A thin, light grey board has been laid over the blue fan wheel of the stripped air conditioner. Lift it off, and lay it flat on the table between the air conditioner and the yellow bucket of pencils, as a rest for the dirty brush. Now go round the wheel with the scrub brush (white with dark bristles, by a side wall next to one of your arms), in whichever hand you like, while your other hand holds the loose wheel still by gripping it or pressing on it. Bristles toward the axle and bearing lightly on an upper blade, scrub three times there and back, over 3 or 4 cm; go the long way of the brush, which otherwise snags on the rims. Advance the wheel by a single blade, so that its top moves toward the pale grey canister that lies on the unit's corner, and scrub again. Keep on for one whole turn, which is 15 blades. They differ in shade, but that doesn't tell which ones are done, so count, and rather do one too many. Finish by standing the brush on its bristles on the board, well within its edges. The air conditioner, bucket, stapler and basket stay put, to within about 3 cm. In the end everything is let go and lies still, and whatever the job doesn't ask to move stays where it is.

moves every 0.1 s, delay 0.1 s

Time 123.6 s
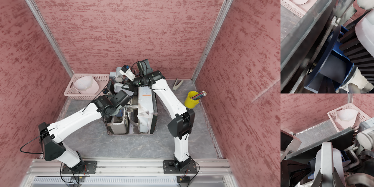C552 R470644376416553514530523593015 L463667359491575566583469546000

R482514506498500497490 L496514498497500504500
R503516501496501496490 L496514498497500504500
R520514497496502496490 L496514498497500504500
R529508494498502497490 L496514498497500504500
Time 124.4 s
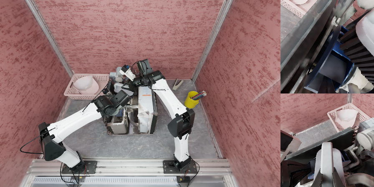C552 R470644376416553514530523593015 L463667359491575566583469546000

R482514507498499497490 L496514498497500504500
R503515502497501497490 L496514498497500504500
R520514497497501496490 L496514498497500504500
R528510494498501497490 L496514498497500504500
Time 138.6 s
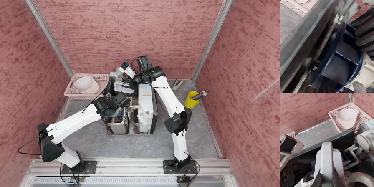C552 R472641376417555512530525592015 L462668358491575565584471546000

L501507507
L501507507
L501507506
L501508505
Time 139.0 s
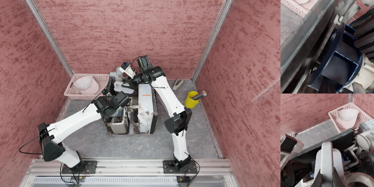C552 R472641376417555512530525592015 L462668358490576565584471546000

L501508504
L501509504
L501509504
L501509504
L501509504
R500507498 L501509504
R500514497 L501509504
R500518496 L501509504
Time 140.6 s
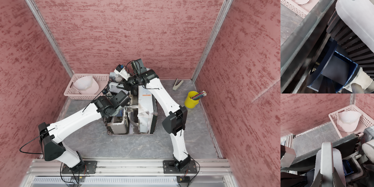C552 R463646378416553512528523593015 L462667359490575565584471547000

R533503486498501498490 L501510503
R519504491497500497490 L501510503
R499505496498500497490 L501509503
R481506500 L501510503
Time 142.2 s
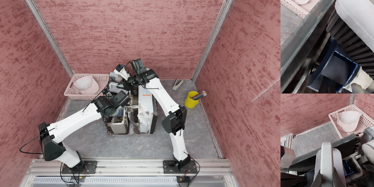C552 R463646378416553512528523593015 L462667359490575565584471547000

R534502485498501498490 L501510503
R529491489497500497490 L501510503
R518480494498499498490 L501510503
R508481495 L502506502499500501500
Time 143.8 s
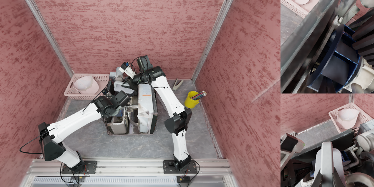C552 R472641376417555512529524592015 L462667359490575565584471547000

L501498499
hold
hold
hold
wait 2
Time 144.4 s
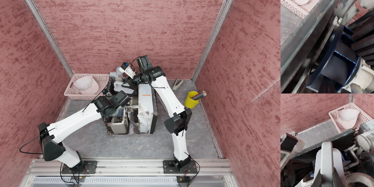C552 R472641376417555512529524592015 L462667359490575565583470546000

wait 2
L499497497501501499500
R499500501 L499494494
L499491491501502498500
L499488490502503497500
L497489489502503498500
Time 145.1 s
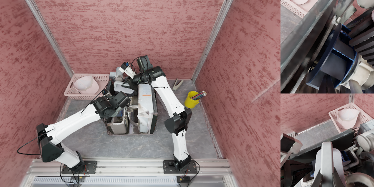C552 R472641376417555512529524592015 L463666357493574567584468545000

L498491488501503498500
L499501484499504501500
L500512480497506503500
L499523480495505507500
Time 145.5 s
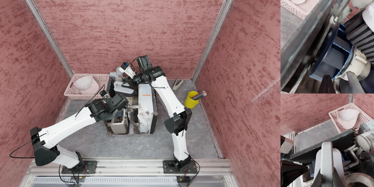C552 R472640376417555512529524593015 L463665352497574568585466540000

L499528483494505508500
R500502500 L499522494495502507500
L498516502496499506500
L500510509497498504500
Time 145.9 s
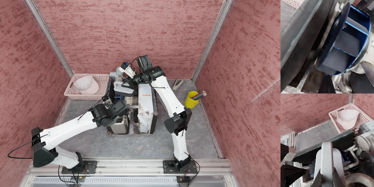C552 R471641376417555512529524593015 L462671348495576565588473539000

L500510512497497504500
L500502513499497502500
L500495515500496499500
L500487516502496497500
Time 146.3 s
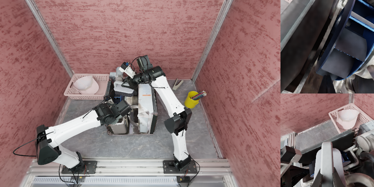C552 R471641376417555512529524593015 L463674350492577563588476541000

L500484517502496497500
L500485518502496497500
L499486519502495497500
L498493517501496499500
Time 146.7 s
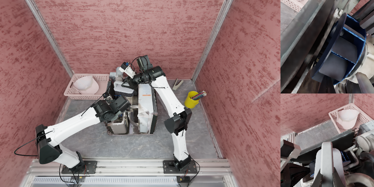C552 R471641376417555512529524593015 L463669354493575565586471543000

L499499516499496501500
L499505513498497502500
L499509511497497503500
L497510507497498503500
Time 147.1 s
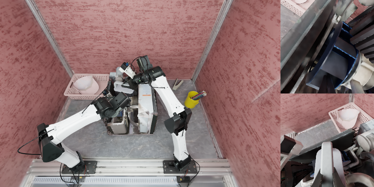C552 R471641376417555512529525592015 L463667358492575566584469545000

L497509506497498503500
L497508506498498503500
L497508506498498503500
L497508506498498503500
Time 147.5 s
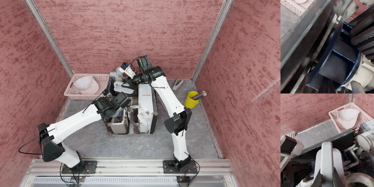C552 R471641376417555512529525592015 L463668358491575566584470545000

L497508506498498503500
L497508506498498503500
L497508505498498502500
L497508505498499502500
L497508505
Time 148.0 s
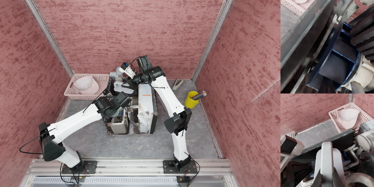C552 R471641376417555512529525592015 L463668358491575565584471545000

L497508505
L497508505
L497508505
R500506499 L497508505
R500513498 L497508505
R500515496 L497508505
R500508497502501502490 L497508505
R491507501 L497508505498499502500
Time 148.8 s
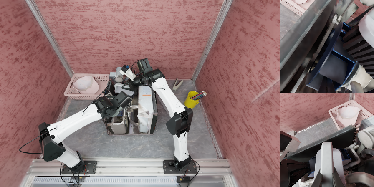C552 R472645376417555512529525592015 L463668358491575565584471546000

R481506505 L497508505498499502500
R472506508 L497508505498499502500
R466507511 L497508505498499502500
R486506507 L497508505498499502500
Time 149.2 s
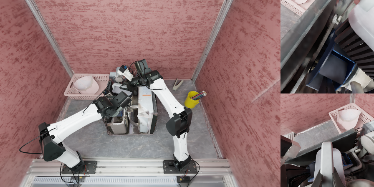C552 R467645376416553512528524593015 L463668358491575565584471546000

R507504501498502498490 L497508505498499502500
R524504496498502498490 L497508505498499502500
R532504491498501498490 L497508505498499502500
R517505496498501498490 L497508504498499502500
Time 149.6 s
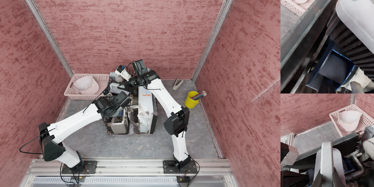C552 R466646376416552512528524593015 L463668358491575565584470546000

R496506501498500498490 L497508505498499502500
R478506505 L497508505498499502500
R469507508 L497508505498499502500
R486507503498500498490 L497508505498499502500
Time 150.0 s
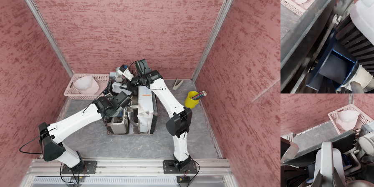C552 R467645377416552513529523593015 L463668358491575565584470546000

R507507498497501497490 L497508505498499502500
R525505494497502497490 L497508505498499502500
R533503490497502498490 L497508504498499502500
R518504495497502498490 L497508504498499502500
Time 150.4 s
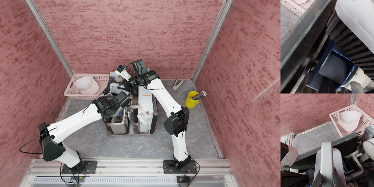C552 R467646376416553513529523593015 L463668358491575565584470546000

R496506500498500498490 L497508504498499502500
R478507505 L497508504498499502500
R470507508 L497508505498499502500
R486507504497500498490 L497508505498499502500
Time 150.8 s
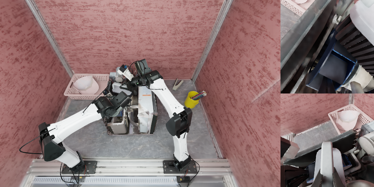C552 R465645377416552513528523593015 L463668358491575565584470546000

R507506499497502497490 L497508505498499502500
R524504494497502497490 L497508504498499502500
R533504491497502498490 L497508504498499502500
R528492494497502498490 L497508505498499502500
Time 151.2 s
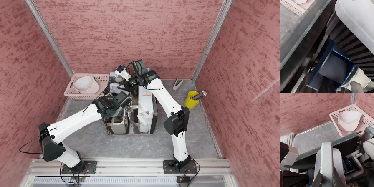C552 R466646376416553512528523593015 L463668358491575565584470546000

R517480498498500498490 L497508505498499502500
R506482499 L498505503499499501500
R501492499 L498501502500499500500
R502511497495499497490 L499499501
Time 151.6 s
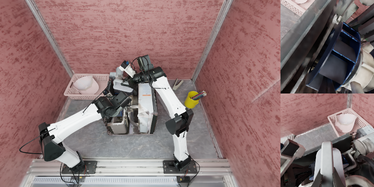C552 R471637376416551515530521593015 L463668358491575565584470546000

R501515499494499497490 L499496500501500499500
R500513501496499498490 L499496500
R500512501496499498490 L499496500
R500509502497499499490 L499496500
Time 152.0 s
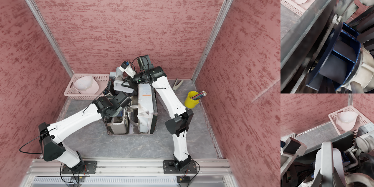C552 R472639375417554513530523593015 L463668358491575565584470546000

R500504501 L499497500
R501498500 L499497500
R500494499 L499497500
R500493499 L499497500
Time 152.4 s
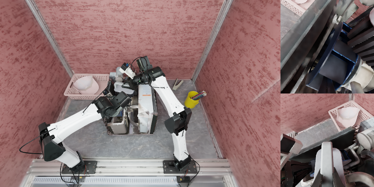C552 R472642376418555511530526592015 L463668358491575565584470546000

R500494500 L499497500
R500496500 L499497499
R500498500 L499498499
L499499498
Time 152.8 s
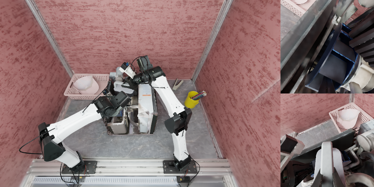C552 R472641376417554511529525592015 L463667359491575566584469546000

L499499499
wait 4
L499498497
R499500500 L499496494500502499500
L499493491501502498500
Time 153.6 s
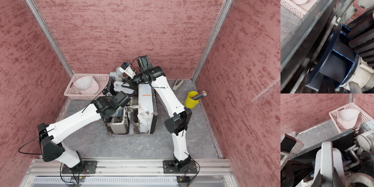C552 R472641376417554511529525592015 L463667358492575566583469545000

L500490489502503498500
L502491488501504498500
L503494487501504499500
L503505482499506502500
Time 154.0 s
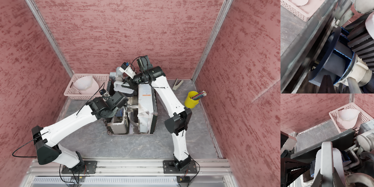C552 R472641376417554511529525592015 L461663356495573568583465544000

L503514477497507504500
L503526478495507507500
L504532481493506509500
L503527492494503508500
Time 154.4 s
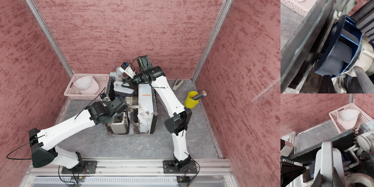C552 R471641376417554512529525592015 L461668350496575566587470540000

L504519500496501506500
L504515506497499505500
L504513509497498504500
L504506511498498502500
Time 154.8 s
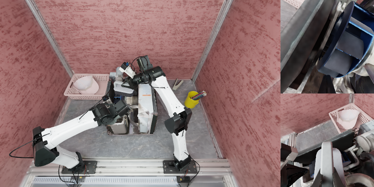C552 R471641376417554512529525592015 L462673349492577563589476540000

L504498513500497500500
L504489515502497497500
L504486515502497496500
L504486516503497496500
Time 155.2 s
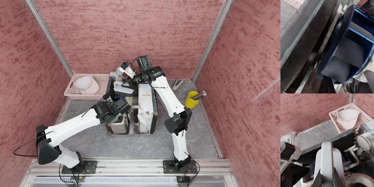C552 R471641376417554511529525592015 L462671353491576564587474543000

L504487517502496497500
L505494516501497499500
L504500516500497500500
L502508512498498502500
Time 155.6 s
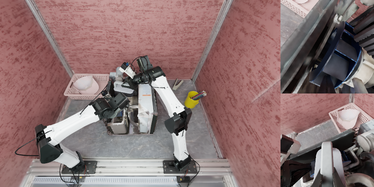C552 R471641376417554512529525592015 L462667357492575566584470545000

L502511509498498503500
L503510507498499503500
L504510506498499502500
L503508506
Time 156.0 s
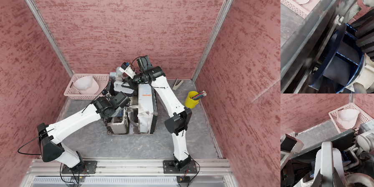C552 R471641376417554512529525592015 L461668358490575565584471546000

L503508506
L503508506
L504508506
L503508506
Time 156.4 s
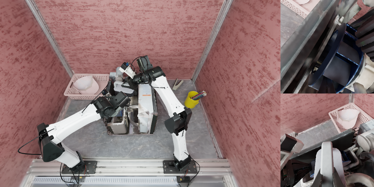C552 R471641376417554512529525592015 L461668358490575565584471546000

L503508505
L503508505
L503508505
L503508505
L503508505
L503508505
R501506499 L503508505
R501513498 L503508505
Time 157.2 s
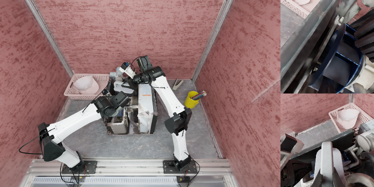C552 R471642376417555512529525592015 L461668358489575565584472546000

R500515497 L503508505
R499509498503500501490 L503508505
R490506502 L503508505
R480506506 L503509504
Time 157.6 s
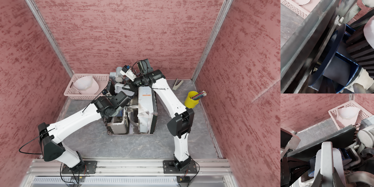C552 R472646375417554512530525592015 L461668358489575565584472547000

R471506509 L503508504
R465507512 L503509504
R485508507 L503508505
R506506501 L503508505
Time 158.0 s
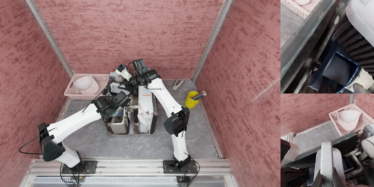C552 R465645377416554512529523593015 L461668358489575565584472547000

R523504495 L503508504
R531503491 L503509504
R516505495 L503509504
R494506500 L503509504
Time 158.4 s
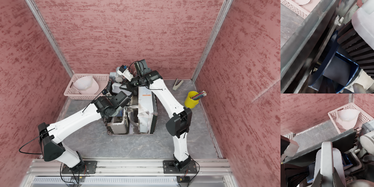C552 R469646376417554514531524592015 L461668358489575565584472547000

R476507505 L503508504
R468507508 L503508504
R485508504 L503508504
R506508499 L503508504
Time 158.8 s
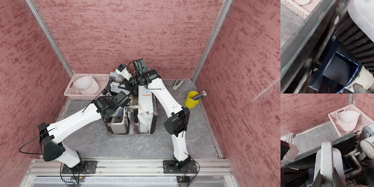C552 R464645377416553513529523593015 L461668358489575565584472547000

R523506494 L503508504
R531503490 L503508504
R516505495 L503508504
R494506500 L503508504
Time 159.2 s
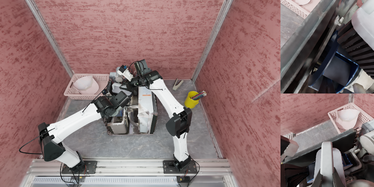C552 R469646376417554514531524592015 L461668358489575565584472547000

R476507505 L503509504
R468507508 L503509504
R485508503 L503508504
R506508498 L503508504
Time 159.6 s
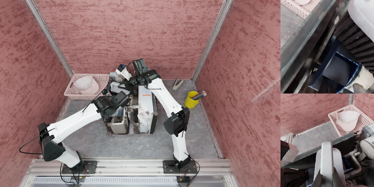C552 R465645377416553513529523593015 L461668358489575565584472547000

R523505494 L503509504
R531503491 L503509504
R526492494 L503508504
R515481498 L503508504
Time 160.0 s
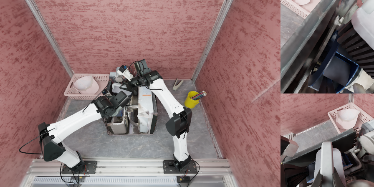C552 R469646376417554514531524592015 L461668358489575565584472547000

R504482498 L504505503499500500500
R499492498499497500490 L504501502500501499500
R500511496496497498490 L505499500501501498500
R499515498495497498490 L505497499501501497500
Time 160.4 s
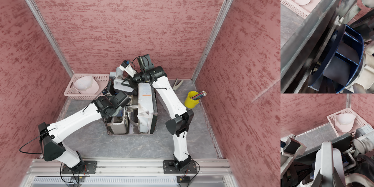C552 R472637376417553516531522592015 L461668358489575565584472547000

R498513500496497498490 L504497499501501497500
R498511501497497499490 L504497499501501497500
R498509501 L505497499501501497500
R499503500 L504497499501501497500
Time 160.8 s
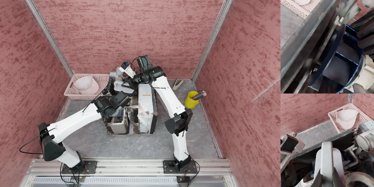C552 R472641376417555513530525592015 L461668358489575565584472547000

L504497499501501497500
L504497499501501497500
L504497499501501497500
L504498499
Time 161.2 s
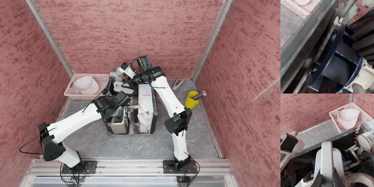C552 R471641376417555511529525592015 L462667359490575565584471546000

L502499498
L500500497
L499500497
L498500497
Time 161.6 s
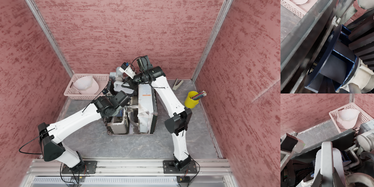C552 R472641376417555511529525592015 L463667359492574566583469546000

L498500497
L498500498
L497499498
L497499498
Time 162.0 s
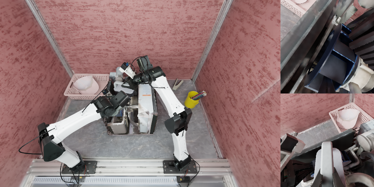C552 R472641376417555511529525592015 L463667359492575566583469546000

L497499498
L498499499
L498499500
hold
hold
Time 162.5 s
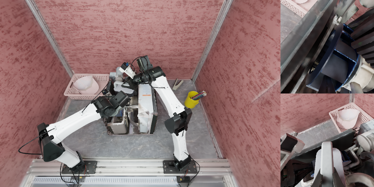C552 R472641376417555511529525592015 L462667358492575565583469546000

hold
L500496498501501500500
R499500501 L500494496502501499500
L500491493502502498500
L500490491502502498500
L501492489502503499500
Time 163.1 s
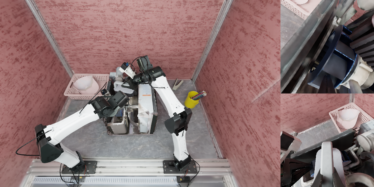C552 R472641376417555511529525592015 L462665357493574566583467545000

L501495488502503499500
L501506484500504502500
L501514481498505504500
L501525482496505507500
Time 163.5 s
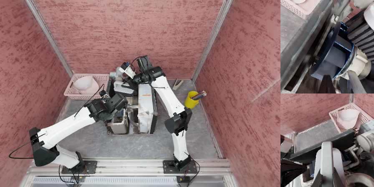C552 R471641376417554511529525592015 L462664352497574567585466541000

L501532485495505509500
L501526495496502508500
L502517503497500506500
L503511511499498504500
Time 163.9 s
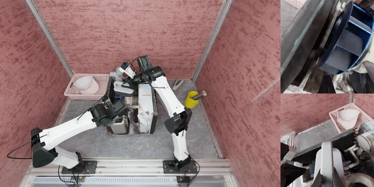C552 R471641376417554511529525592015 L461671348495577564588474539000

L503510514499497504500
L504503515500497501500
L503496517502496499500
L503489518503496497500
